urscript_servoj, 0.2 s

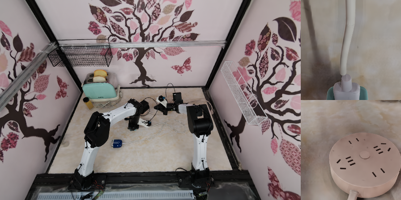R joints 7 125 76 2 -62 -43, 461 -95 82, 21 92 -34, 98 -22 0, 0. L joints -40 127 104 -74 -9 50, 319 70 47, 0 21 -98, -100 1 0, 26. Camera -123 -56 869, 64 0 -77, -2 -100 -1
servoj([0.1276, 2.1752, 1.3290, 0.0311, -1.0825, -0.7515]) # right
rq_move(255) # right
servoj([-0.6902, 2.2211, 1.8120, -1.2959, -0.1539, 0.8640]) # left
rq_move(182) # left

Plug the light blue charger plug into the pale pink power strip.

servoj([-0.6159, 2.0744, 1.7398, -1.1564, 0.0364, 0.9237]) # left
rq_move(255) # left
